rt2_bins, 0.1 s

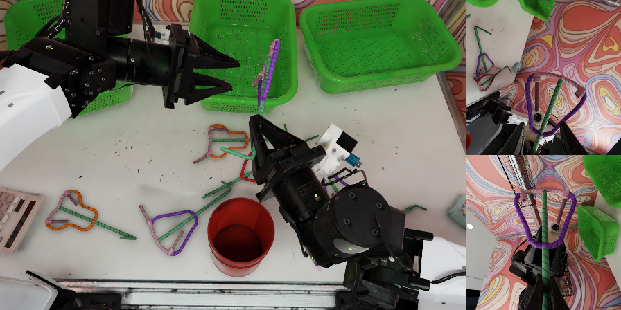R 223 -34 308, 89 45 5, -4 18 -98, 7. L 316 8 304, 10 -95 -30, 37 -25 90, 34. Camera -16 15 690, 45 -3 -89, -1 -100 3

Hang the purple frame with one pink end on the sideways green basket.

0 128 128 128 128 128 128 241 128 128 128 128 128 128 159
